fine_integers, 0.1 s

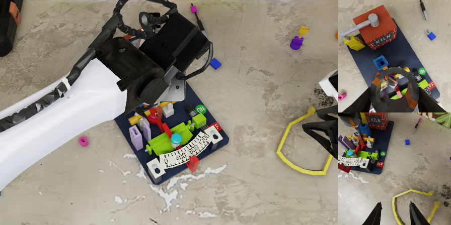R 260 -259 184, 56 47 -68, 64 -77 -1, 42. L 362 22 161, 55 -4 -83, -1 -100 4, 62. Camera 11 17 709, 46 -3 -89, -3 -100 2
26048,-25923,18405,-24906,-9020,-10806,4182,36185,2179,16116,29662,94,8906,6247

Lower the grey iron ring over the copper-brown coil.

26045,-25921,18396,-24908,-9012,-10783,4214,35610,2842,15062,29988,191,9150,2181
